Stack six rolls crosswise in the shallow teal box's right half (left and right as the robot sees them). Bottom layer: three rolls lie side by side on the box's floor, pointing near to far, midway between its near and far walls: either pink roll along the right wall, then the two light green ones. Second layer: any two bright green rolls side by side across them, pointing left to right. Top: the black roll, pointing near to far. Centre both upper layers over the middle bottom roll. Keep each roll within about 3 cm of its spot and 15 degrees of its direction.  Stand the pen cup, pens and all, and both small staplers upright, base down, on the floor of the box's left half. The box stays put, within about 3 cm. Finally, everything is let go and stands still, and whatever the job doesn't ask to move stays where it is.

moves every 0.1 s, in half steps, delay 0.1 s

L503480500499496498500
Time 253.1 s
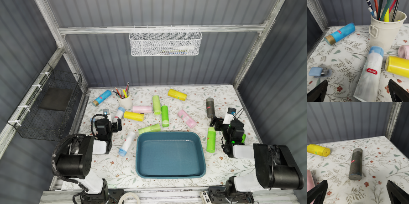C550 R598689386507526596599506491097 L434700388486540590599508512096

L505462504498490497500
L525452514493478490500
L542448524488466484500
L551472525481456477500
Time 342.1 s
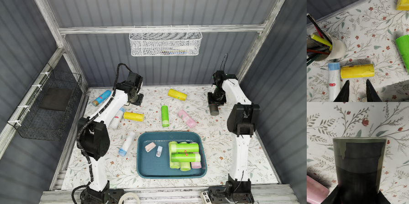C550 R593698409502599510599499490042 L474677408504585552594514470024

R453426453511498502490 L472520536492500503500
R452438441510500500490 L477518532492500503500
R444442427508500501490 L475516541494500502500
R452442451511500502490 L475520531494500502500
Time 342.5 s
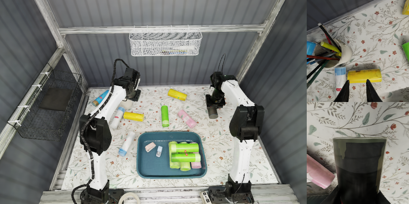C550 R587694399502600508600498492042 L470675414502585552594516471024

R451442457515500504490 L475522526494500502500
R450450450514500502490 L478522524493500500500
R443456430511500502490 L479518533493500500500
R450454450512500503490 L482522526494500499500
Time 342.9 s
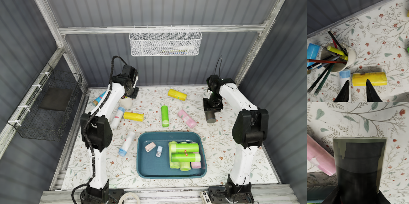C550 R580691390502600509600498494042 L467674418501585553594517471024

R452454451515500504490 L483526520493500500500
R454462447514502502490 L483528515491500502500
R448468429511502502490 L484526522493500500500
R454464447511500504490 L484526519493498500500
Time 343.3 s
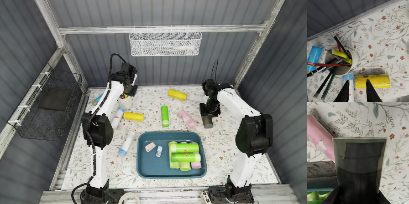C550 R573690381503599510600498496042 L466674421501585553594518470024

R455464449511502504490 L485532516493498500500
R454468444511504504490 L489536516493498500500
R448474426510502503490 L489538518494498499500
R455472442510500503490 L490536517
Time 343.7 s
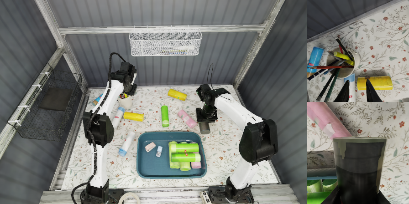C550 R567689372502599511600498498042 L465675422500586552594518470024

R457470445511502504490 L489534518
R457474442511504504490 L490530520
R453478426508504504490 L491530522
R460474442508502504490 L491530519
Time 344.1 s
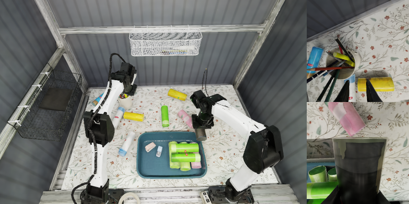C550 R560689362502599511600498500042 L465676423500586551594518471024

R461474444509504506490 L491530519
R462478438508504504490 L491530519
R456480420507504502490 L491530522
R465478439507504502490 L491530519
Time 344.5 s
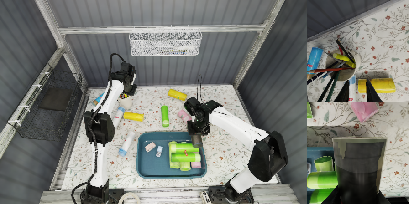C550 R552688353501599513600498502042 L464677424500586551594518471024

R469482441505506504490 L490530520
R470488435505506504490 L490530520
R464492424504504502490 L491530522
R473486443505504504490 L493530520
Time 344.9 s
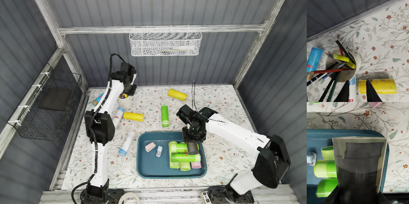C550 R546689344501599513600498504042 L464678424500586551594518471024

R486498463506506505490 L494528522
R495512474505508504490 L494528522499500498500
R495520476507506502490 L492528523
R489516481508502504490 L490530520
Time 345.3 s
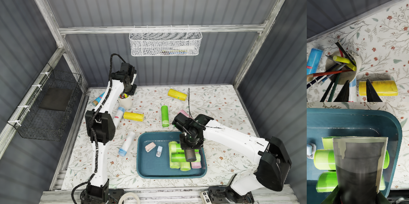C550 R545693338503599511600497503042 L464679426500586551594518470024

R487502489510502507490 L491528519
R492500496509504508490 L492526516
R494500499508504507490 L493524515
R496500498508502507490 L493524515
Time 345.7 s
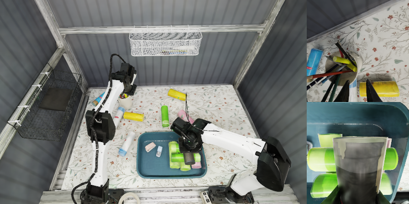C550 R543696338502599512600498503042 L463679426500586551594518470024

R498502497506502505490 L493524515
R498504497506502505490 L495522514
R498504497506502505490 L497514510
R498502497505502504490 L501502504
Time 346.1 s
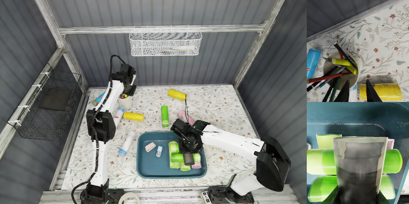C550 R543698338501599513600498503042 L462683427500587549594517470024

R498500497505502504490 L501494502
R498498497505502504490 L501494502
R499498496505502504490 L500494500
R499498496 L500496500
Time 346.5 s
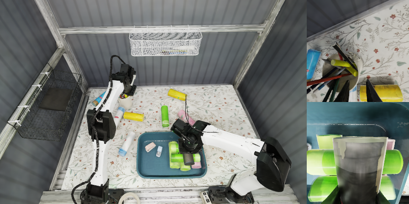C550 R543698338501599513600499503042 L463683428500586550594517470024

R499498496
R499498496
R499498496
R499500496
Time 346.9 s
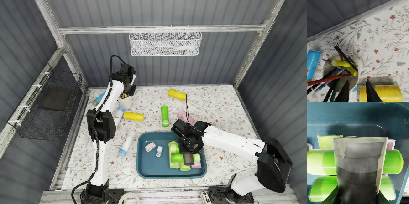C550 R543698338500599514600500502042 L463683428500586550594517470024

R499500496
R500500497
hold
hold
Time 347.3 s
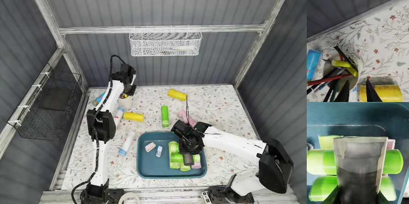C550 R543698338500599516600500502042 L463683428500586550594517470024

hold
L500522503
L499540506
L499552508
L499536508
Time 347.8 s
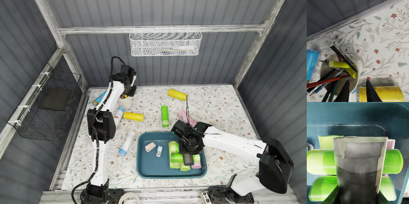C550 R543698338499599516600500502042 L463688428500587549594517470024

L499524516
L499524518
L497534517
L497540512
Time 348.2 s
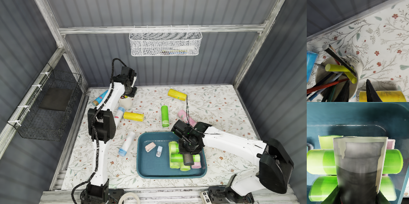C550 R543698338499599516600500502042 L463688430501586552594517471024

L496542511
L498536511
L497534512
L498532511
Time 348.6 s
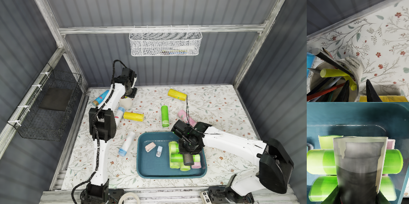C550 R543698338499599516600500502042 L463692431500586551594517471024

L497524510
L499516508
L498510507
L499510506
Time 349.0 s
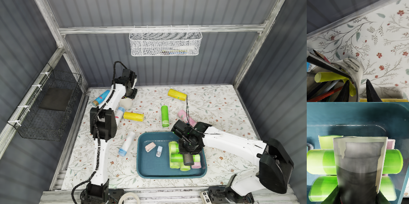C550 R543698338499599516600500502042 L463694432500586550594517471024

L499510506
L499510506
L498510504
L498506504
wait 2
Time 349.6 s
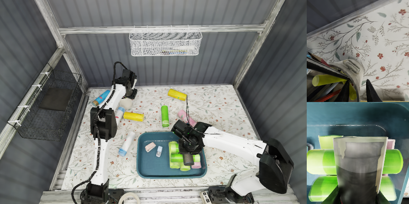C550 R543698337499599516600500502042 L462696433500587550594517471024

hold
hold
L502500499501500502476
L502500499501500502476
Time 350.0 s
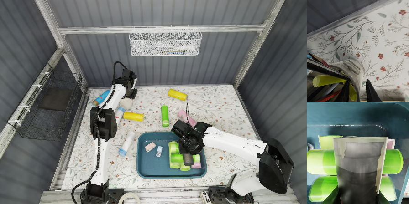C550 R543698337499599516600500502042 L462696433500586550594517471008

L502500499500500500493
L499502496
L499502496
hold
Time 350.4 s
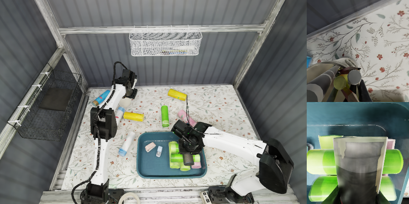C550 R543698337499599516600500502042 L463696433501586550594516470005

hold
hold
hold
hold
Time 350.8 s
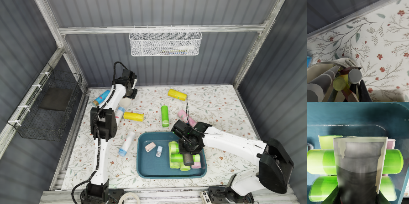C550 R543698337499599516600500502042 L463696433501586551594516470005

hold
hold
hold
R500498500500500500521 L500492497494500489496
R500498500500500500521 L500486497491500474496
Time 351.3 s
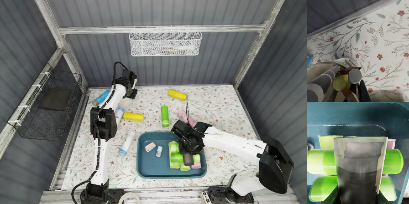C550 R543698337499599516600500502046 L463696433501586551594516470005

R500498500500500500516 L509460496492500476496
R498496501 L516438498499498481496
R498484501 L540424493506500488496
R498472501 L558422485507500490496
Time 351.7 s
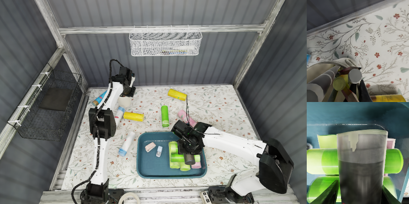C550 R543698337500599515600500502062 L462690432507587548596508472005

R497460502 L575422480508502491496
R501430504504500502500 L598394475514502492496
R508408507507500502500 L611370473520500490496
R511424504506500501500 L577384480521498492496
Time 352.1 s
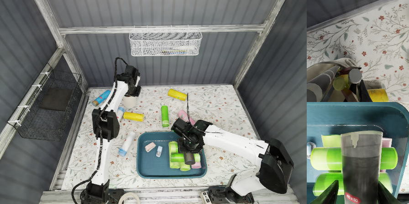C550 R543692338500599515600500502062 L476685428510588547595506470005

R533432508507500500500 L561398472518496491496
R557442510508500497500 L548408464517494493496
R570438518510500497500 L550412460515492494496
R557444520512500499500 L541418472518494494496
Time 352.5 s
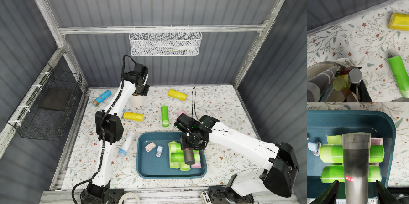C550 R548684338499599517600501501062 L485678422511587549595505471005

R559454523512498499500 L553422464517496493496
R568466525510496497500 L550430453517496493496
R584468530513496498500 L552428446518494491496
R567474520510496497500 L544426465520496490496
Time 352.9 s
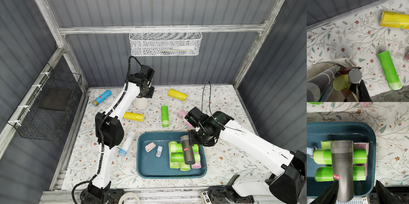C550 R557679342499598521600501499062 L494676412510587548595505471005

R566482516510494497500 L547422466522496489496
R569490519509492496500 L543428461521494487496
R582492524510494497500 L543438444517494490496
R559488523512494499500 L538440457517496490496
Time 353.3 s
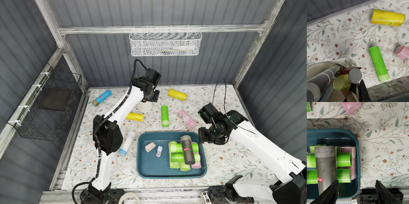C550 R569678344501597523600499498062 L500673403511586550596504471005

R548490522511490502500 L541438458519496489496
R545494524511490502500 L538440454519494489496
R556496526511492502500 L538446440516494488496
R542492524513492501500 L536446454516494488496
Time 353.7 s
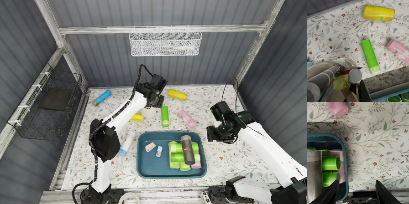C550 R579678346501597525600499499062 L506672393512585551596503471005

R534490522514492502500 L534446452514494489496
R531492522514492502500 L532450452514492489496
R539496523514494502500 L531458437511494492496
R530494520511494502500 L526458448510496490496
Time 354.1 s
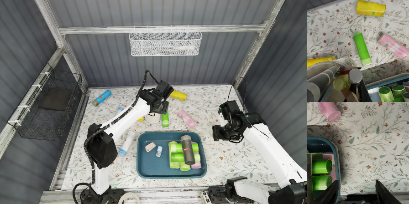C550 R585679348501596527600499500062 L512671382513585551596502471005

R525492521511494502500 L524456448510494490496
R523492521511494502500 L520460443510492490496
R530496520511496502500 L521466430508492494496
R523496518511496502500 L520466443508494494496
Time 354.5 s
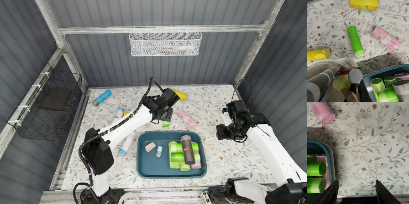C550 R589680350501596528600499501062 L516670371514585551596501471005

R520494517511496502500 L515468442507494492496
R516492518511496502500 L505474439506492495496
R520494517511496502500 L503478426505492496496
R516494515511496502500 L506474441505494496496
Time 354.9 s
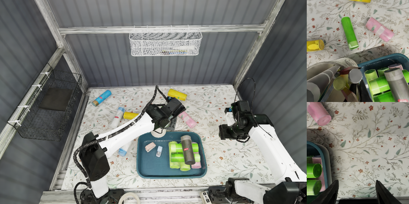C550 R592680350501596529600499501062 L519671360514585550596501472005

R515494517511496502500 L501480440505494496496
R515494517511498502500 L489486438503492498496
R516494518510498500500 L483494426503492500496
R513494515510498500500 L489486441503494498496
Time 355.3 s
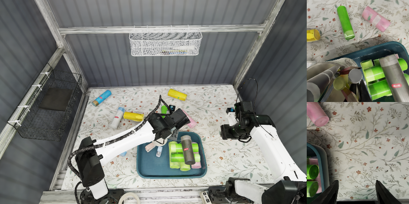C550 R595681351500595530600499502062 L519673348513586549596501472005

R511494514510498500500 L482490446503492498496
R512496513508498501500 L471498447504492499496
R513496515508500501500 L463508436504492502496
R511494514508500501500 L472500449504494502496
